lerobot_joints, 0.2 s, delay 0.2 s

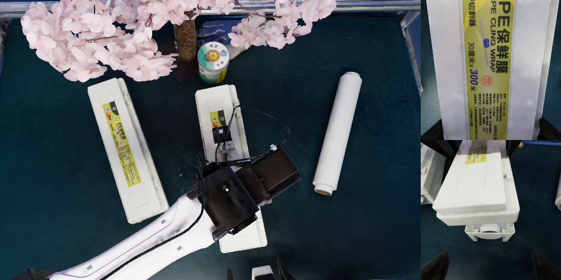R joints 104 85 45 -57 59 99, 92 -83 106, 85 12 -51, 14 -99 1, 92. L joints -57 114 103 -65 -12 -65, 256 -45 134, 29 -8 -95, 13 -98 12, 86. Camera 151 3 769, 30 -1 -95, -3 -100 0
{"right_j1.pos": 103.9, "right_j2.pos": 84.6, "right_j3.pos": 44.6, "right_j4.pos": -57.3, "right_j5.pos": 59.1, "right_j6.pos": 99.4, "right_grip.pos": 95, "left_j1.pos": -57.4, "left_j2.pos": 114.0, "left_j3.pos": 102.9, "left_j4.pos": -64.7, "left_j5.pos": -12.1, "left_j6.pos": -65.2, "left_grip.pos": 89}

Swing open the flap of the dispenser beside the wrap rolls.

{"right_j1.pos": 103.9, "right_j2.pos": 84.6, "right_j3.pos": 44.6, "right_j4.pos": -57.3, "right_j5.pos": 59.1, "right_j6.pos": 99.4, "right_grip.pos": 95, "left_j1.pos": -58.1, "left_j2.pos": 116.7, "left_j3.pos": 101.9, "left_j4.pos": -61.8, "left_j5.pos": -12.9, "left_j6.pos": -66.4, "left_grip.pos": 47}
